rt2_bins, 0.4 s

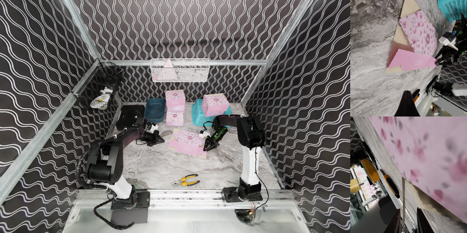R 256 -150 39, -52 65 -55, 13 -57 -81, 22. L 310 134 92, 6 -76 -65, 7 -64 76, 0. Camera -60 72 799, 63 -3 -78, -5 -100 0

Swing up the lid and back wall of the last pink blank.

0 120 127 130 132 109 98 194 128 128 128 128 128 128 255
